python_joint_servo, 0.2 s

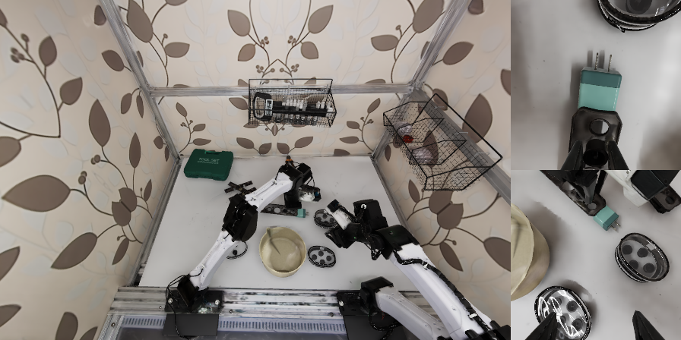R joints 15 49 39 -46 -13 -18, 211 -205 149, 48 36 -80, 60 -80 -1, 61. L joints -46 149 142 -77 5 44, 361 -80 60, 3 -14 -99, -100 -1 -3, 20. Camera -145 48 887, 66 4 -75, 1 -100 -4
right.servo_j([0.259, 0.858, 0.680, -0.803, -0.220, -0.307])
right.gripper.move(0.061)
left.servo_j([-0.798, 2.602, 2.482, -1.341, 0.092, 0.767])
left.gripper.move(0.020)

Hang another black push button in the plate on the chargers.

right.gripper.move(0.060)
left.servo_j([-0.808, 2.707, 2.662, -1.443, 0.089, 0.758])
left.gripper.move(0.017)
